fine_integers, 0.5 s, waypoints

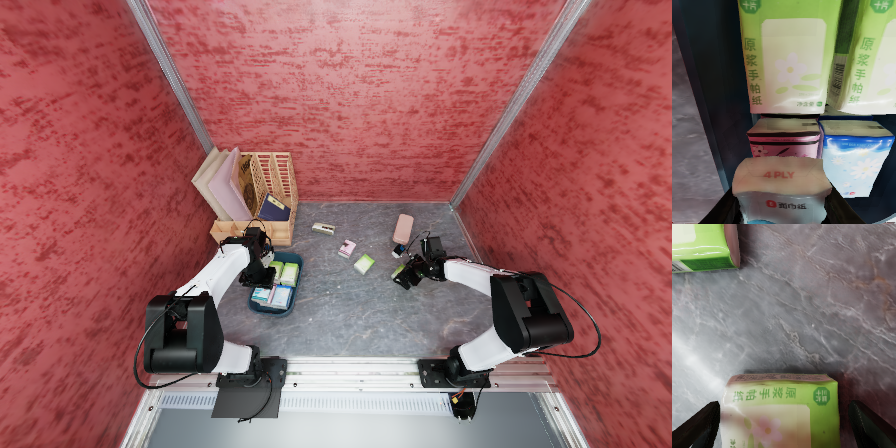R 328 -215 26, 33 35 -88, 70 -71 -2, 88. L 246 306 88, -2 1 -100, -11 -99 -1, 45. Camera -50 58 797, 63 -1 -77, 0 -100 1
32834,-21538,2634,-26508,-10846,-6615,8775,24560,30569,8789,-31296,1797,306,4492

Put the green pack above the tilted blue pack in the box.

32773,-21330,2085,-26548,-10896,-6735,7512,24973,30569,7965,-31295,1798,254,5916
